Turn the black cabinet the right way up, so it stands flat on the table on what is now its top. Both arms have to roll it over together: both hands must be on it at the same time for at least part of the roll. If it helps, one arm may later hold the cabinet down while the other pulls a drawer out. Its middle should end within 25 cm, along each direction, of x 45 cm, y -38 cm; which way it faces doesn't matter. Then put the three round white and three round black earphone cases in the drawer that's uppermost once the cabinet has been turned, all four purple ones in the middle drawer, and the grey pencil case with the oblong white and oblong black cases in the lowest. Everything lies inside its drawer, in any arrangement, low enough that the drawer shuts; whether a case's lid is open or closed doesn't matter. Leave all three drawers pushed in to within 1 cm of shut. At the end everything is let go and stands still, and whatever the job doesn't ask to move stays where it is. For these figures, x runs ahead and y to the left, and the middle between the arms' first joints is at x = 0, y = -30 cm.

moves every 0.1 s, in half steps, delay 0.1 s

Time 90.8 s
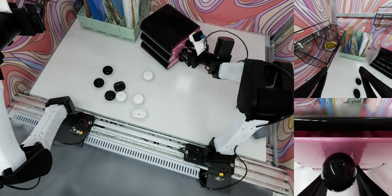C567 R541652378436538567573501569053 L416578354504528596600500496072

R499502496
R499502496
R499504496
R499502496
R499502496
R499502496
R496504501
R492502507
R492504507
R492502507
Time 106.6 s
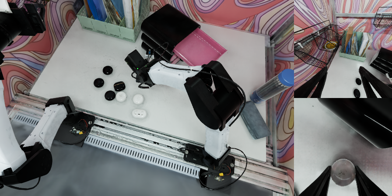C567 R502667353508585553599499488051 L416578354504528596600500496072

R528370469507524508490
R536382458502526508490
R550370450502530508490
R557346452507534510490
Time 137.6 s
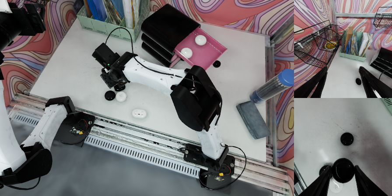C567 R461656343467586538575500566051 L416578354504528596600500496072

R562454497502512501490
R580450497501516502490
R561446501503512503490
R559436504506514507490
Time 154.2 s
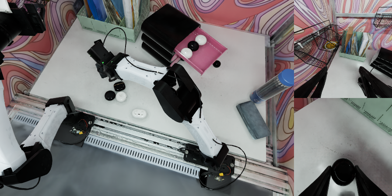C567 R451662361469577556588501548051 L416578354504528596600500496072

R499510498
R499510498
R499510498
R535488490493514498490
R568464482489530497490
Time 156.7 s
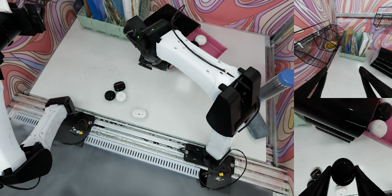C567 R512634349519589542593498462051 L416578354504528596600500496072

R609428481502538491490
R609436489502538491490
R610442493502538491490
R612448497500536492490
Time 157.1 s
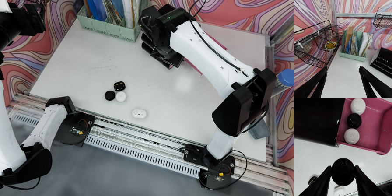C567 R525629350528589537584497445051 L416578354504528596600500496072

R611456501500534492490
R606464507501534489490
R590474503499528490490
R573498502499518490490
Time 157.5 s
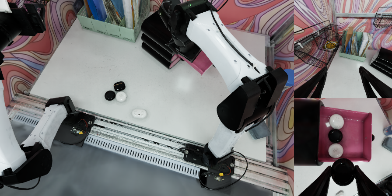C567 R543626353535588531571496429051 L416578354504528596600500496072

R558520500497508490490
R543526496497504490490
R531524493500500492490
R521512494505498494490
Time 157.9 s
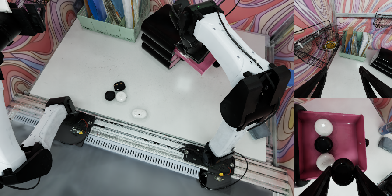C567 R549633354539589526567492426051 L416578354504528596600500496072

R521508492505498494490
R521496492505498494490
R519488492505498496490
R516488489505498496490
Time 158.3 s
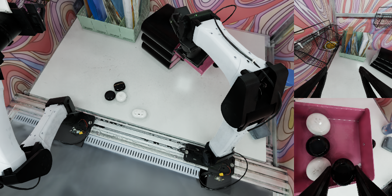C567 R550638354539588526567492426051 L416578354504528596600500496072

R514490485
R514494483
R514498483
R513496482496496495490
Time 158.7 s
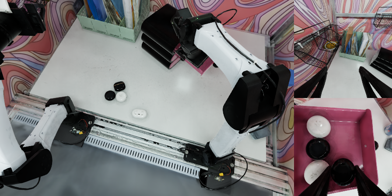C567 R551639356539587530567496425051 L416578354504528596600500496072

R510494478494496495490
R508490477493496496490
R507490475491496496490
R507490475491496496490
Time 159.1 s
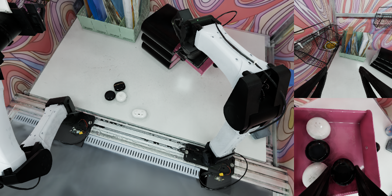C567 R551639356539587531566496425051 L416578354504528596600500496072

R507490475491496496490
R507490475491496496490
R506490477493498498490
R503494482
R502496491
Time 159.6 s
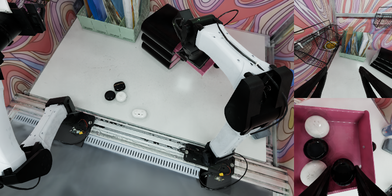C567 R552639354540587528567493426051 L416578354504528596600500496072

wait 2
R499500504
R499500504
R499500504
R499500504
R499500504
R499500504
R499500504
R497500503
R499500502502500499514
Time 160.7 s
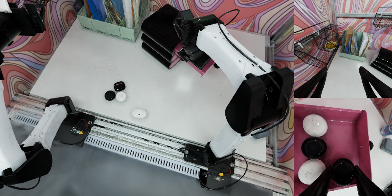C567 R553638353540587528567492427051 L416578354504528596600500496072

R499500502502500499509
R501500502500500500507
hold
hold
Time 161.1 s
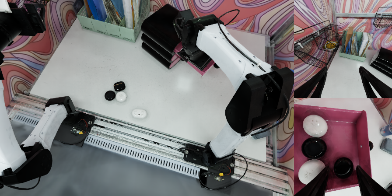C567 R553638353540587528567492427059 L416578354504528596600500496072

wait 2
R494486502
R492470502
R489448505
R485434506
R463440494498490499500
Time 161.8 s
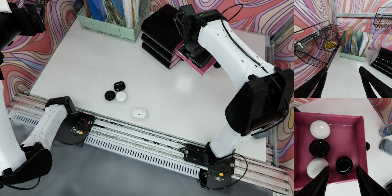C567 R551630354539587531568496426059 L416578354504528596600500496072

R444454481491482498500
R428490469487468500500
R422512467488460501500
R443522475488468501500
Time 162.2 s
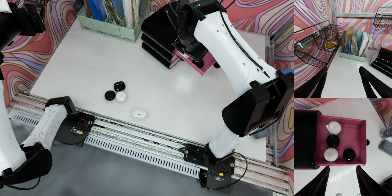C567 R542625352535588534575496434059 L416578354504528596600500496072

R441520478492464502500
R433514484500460506500
R446510487501464504500
R433512486502460506500
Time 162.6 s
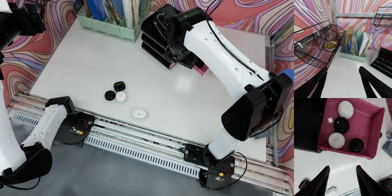C567 R533630347529590533586492449059 L416578354504528596600500496072

R428512488504456507500
R443510490504464505500
R432512489504460507500
R426512490505456509500
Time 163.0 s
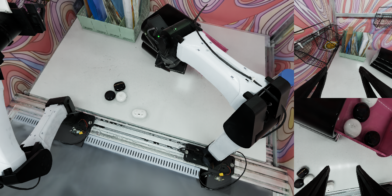C567 R524633343520591537594493466059 L416578354504528596600500496072

R440510493504464507500
R430510489504460507505
R424512489506456507505
R439510491506464507500
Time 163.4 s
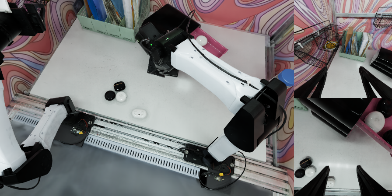C567 R513637340510591539599495487063 L416578354504528596600500496072

R432510489506458507500
R426510488507456508500
R440504493507464508500
R428508490507458508500
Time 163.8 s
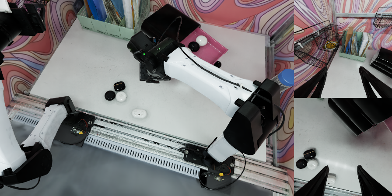C567 R505641337502592540600496503063 L416578354504528596600500496072

R421510487507454510500
R437508491507462508500
R428512488509458508506
R419516488509454508506
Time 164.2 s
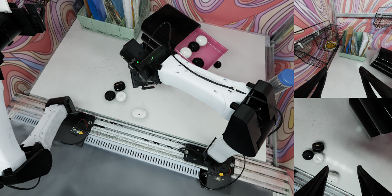C567 R495644334491591540597499524066 L416578354504528596600500496072

R433514492508464506500
R424520489508458506500
R419530488508454506500
R435532492505464503500
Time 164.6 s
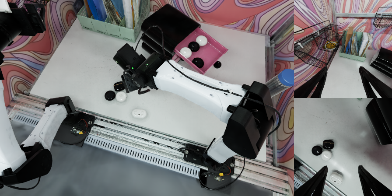C567 R487644331481589541592501540069 L416578354504528596600500496072

R429536485506460505500
R428532488506458507500
R433530490506462507500
R435532492507464504500
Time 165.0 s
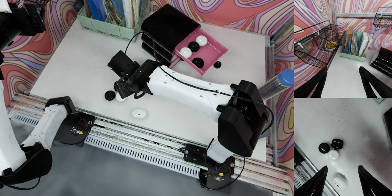C567 R479648328473588538583501556069 L416578354504528596600500496072

R444532493507466504500
R450532492507468504500
R454530493506472505500
R459526495506476505500
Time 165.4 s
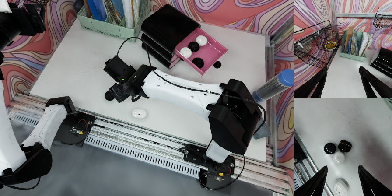C567 R473652327467587536574500567069 L416578354504528596600500496072

R464520498504482505500
R473522500503486503500
R477524500503488503500
R481530499503490503500
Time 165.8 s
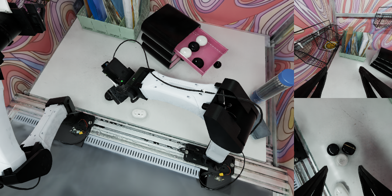C567 R470654326463586535569500572069 L416578354504528596600500496072

R481532499501490502500
R481528499501490502500
R480520502501492504500
R484514501501494504500
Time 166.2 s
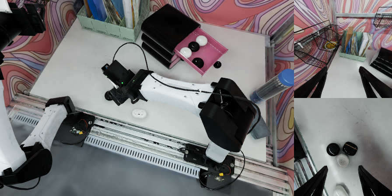C567 R470656326463586534568500574069 L416578354504528596600500496072

R484512501501494502500
R486512502
R486512502
R488510501
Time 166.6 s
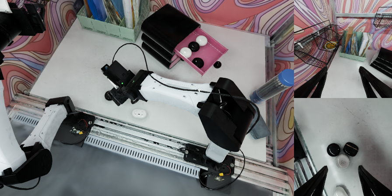C567 R469658326462586534567500575069 L416578354504528596600500496072

R490502501
R492496502
R494496502
R496496501
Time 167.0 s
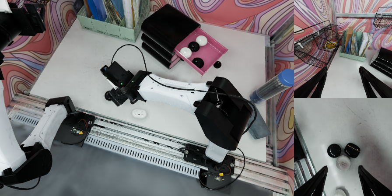C567 R468658326461586533566500575069 L416578354504528596600500496072

hold
hold
hold
R499496502
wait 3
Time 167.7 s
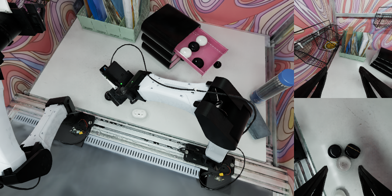C567 R467658326461586533565500576069 L416578354504528596600500496072

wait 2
R504528499
R504552499
R506574498
R509586495
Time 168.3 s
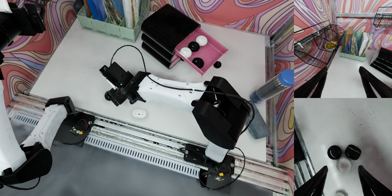C567 R467661326461585534565500576069 L416578354504528596600500496072

R506570498
R501548502
R499530502504500505500
R501526502
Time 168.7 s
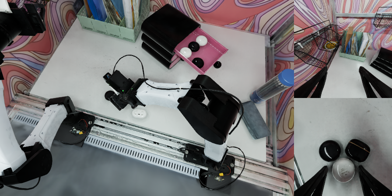C567 R468671326462586533565500576069 L416578354504528596600500496072

R506522498502502501470
R508520498500500500470
R509516495499500498484
R509514495499500498489
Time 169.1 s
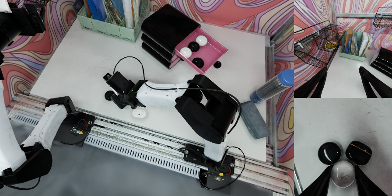C567 R467672326460585534565500576051 L416578354504528596600500496072

R520470498499508498476
R532426503497514497476
R559404510496530495476
R576384519498544499490
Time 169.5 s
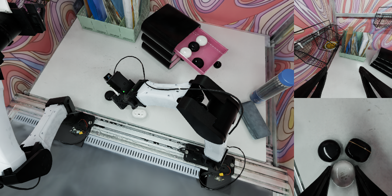C567 R469671325463587533566500575051 L416578354504528596600500496072

R594386529500554500490
R611402532497560497490
R619416530496562493490
R620420525496562493490
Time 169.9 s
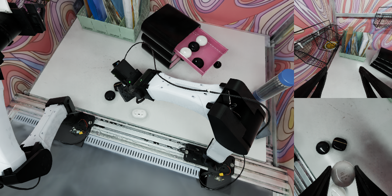C567 R480656329471587539581501558051 L416578354504528596600500496072

R621418523498562494490
R621416523498562494490
R624414524501564496490
R623416522501562496490
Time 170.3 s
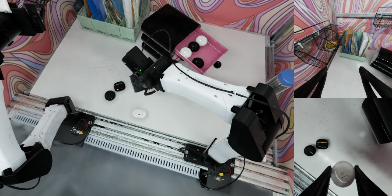C567 R495646334485589543594500534051 L416578354504528596600500496072

R626418519500562494490
R626418517500562494490
R620426519502558493490
R615434516502554493490
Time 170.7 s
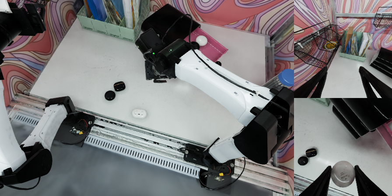C567 R511636339499590545600499505051 L416578354504528596600500496072

R601446510502546493490
R596450514502544493490
R595454520504544493490
R592460521504540493490
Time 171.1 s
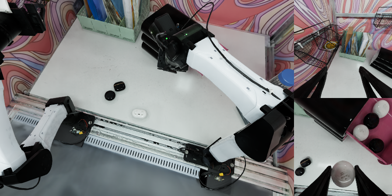C567 R524629343510589544599497484051 L416578354504528596600500496072

R593470527502542491490
R592480531499542490490
R584484532499540490490
R587486533499542490490
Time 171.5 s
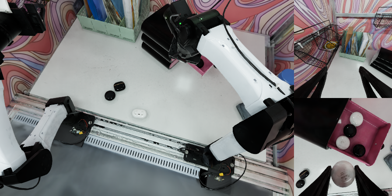C567 R536625350519589542594497465051 L416578354504528596600500496072

R587486535499542490490
R583488534501540489490
R585490536501542489490
R587494535500542487490
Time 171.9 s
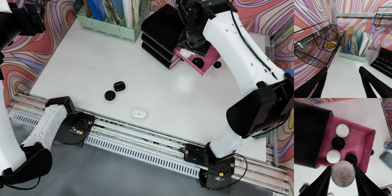C567 R548624358529588537584495447051 L416578354504528596600500496072

R583492534501540489490
R585496536500540487490
R587498535500542487490
R579498529500536487490
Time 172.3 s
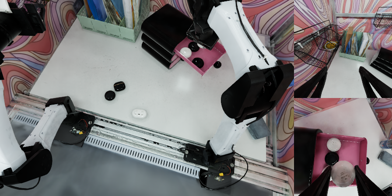C567 R558624367537587532573494432051 L416578354504528596600500496072

R572516519499528490490
R563528509497518490490
R547524503498512492490
R535532500498508492490
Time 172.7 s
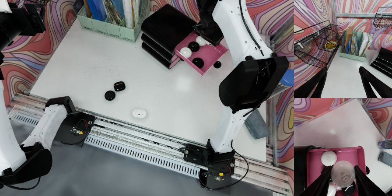C567 R566627371540587528566494425051 L416578354504528596600500496072

R526538495498504492490
R522538491498504492490
R525526493500504492490
R524506497504504493490
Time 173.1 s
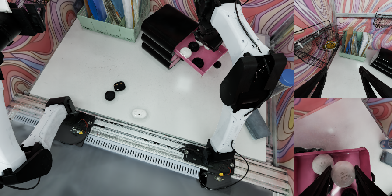C567 R567635371541588525565491425051 L416578354504528596600500496072

R524500495506504492490
R523500493504502493490
R522498491504502493490
R522492491504502493490
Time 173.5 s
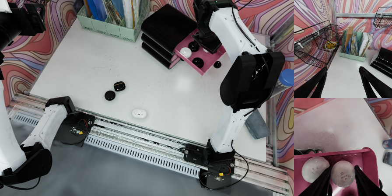C567 R568640371542587525565491425051 L416578354504528596600500496072

R522486489507504494490
R521482488505504494490
R521482488503504495490
R521480486502504493490
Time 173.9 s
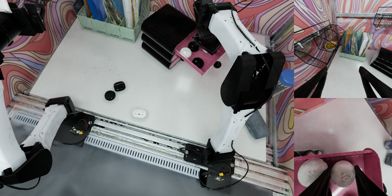C567 R568641372542587526565492425051 L416578354504528596600500496072

R519482486502502493490
R519482486500502494490
R517482487500502494490
R514482490
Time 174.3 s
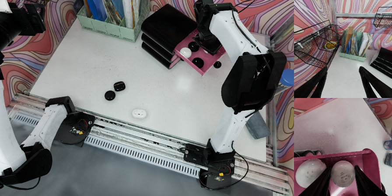C567 R569641371543587526565491424051 L416578354504528596600500496072

R508484491
R504492493
R501500496
R499504498
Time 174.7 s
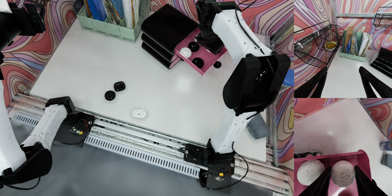C567 R571638370545585527564491424051 L416578354504528596600500496072

R498504501
R498504501
R499504502
R499504502
R499504502
R499504502
R499504502
R499504502
R499502502501500502514
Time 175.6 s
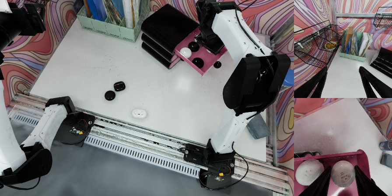C567 R571638370545585527564490424051 L416578354504528596600500496072

R499502502501500502509
R499504502501500502507
hold
hold
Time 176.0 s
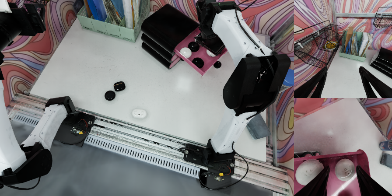C567 R571638370545585527564490424059 L416578354504528596600500496072

hold
hold
R496488501
R494472502
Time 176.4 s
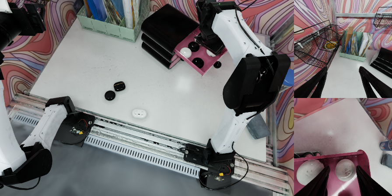C567 R571638370545585527564491424059 L416578354504528596600500496072

R490450503
R487438506
R467432487496496501500
R448430463490492501500
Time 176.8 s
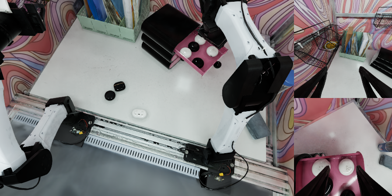C567 R570629372544584531564494424059 L416578354504528596600500496072

R428450446488486501500
R418470439490484501500
R420486432490484501500
R448484444496492501500
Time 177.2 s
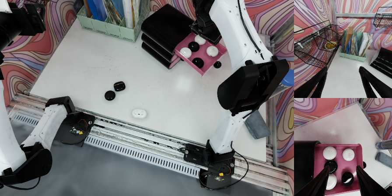C567 R559622367542585531571491430059 L416578354504528596600500496072

R450476450501492504500
R442478450504492505500
R430484445501488504500
R442486457501490504500
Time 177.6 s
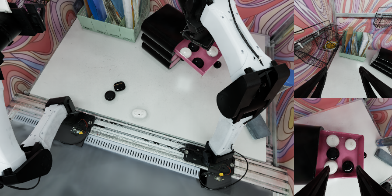C567 R548621360538586533577490436059 L416578354504528596600500496072

R440492459501490504500
R440498459501492504500
R430504454502490506500
R443498462504492505500
